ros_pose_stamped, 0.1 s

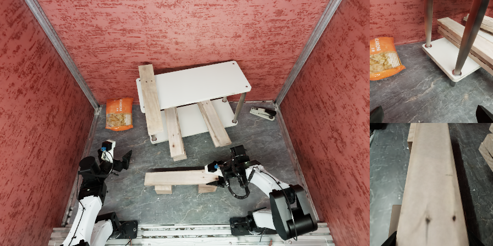R 204 -121 93, 2 82 -57, 100 0 4, 65. L 310 278 184, 89 -35 -30, -36 -93 3, 93. Camera -99 -18 1005, 56 0 -83, -3 -100 -2
right_pose: {position: {x: 0.2039, y: -0.1207, z: 0.0930}, orientation: {x: -0.618, y: -0.633, z: -0.341, w: 0.318}}
right_gripper: {position: 0.0651}
left_pose: {position: {x: 0.3099, y: 0.2782, z: 0.1845}, orientation: {x: 0.796, y: -0.137, z: 0.577, w: 0.121}}
left_gripper: {position: 0.0926}

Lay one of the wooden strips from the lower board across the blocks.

right_pose: {position: {x: 0.1945, y: -0.1159, z: 0.0938}, orientation: {x: -0.617, y: -0.625, z: -0.329, w: 0.346}}
right_gripper: {position: 0.0470}
left_pose: {position: {x: 0.3128, y: 0.2766, z: 0.1897}, orientation: {x: 0.784, y: -0.149, z: 0.590, w: 0.121}}
left_gripper: {position: 0.0931}
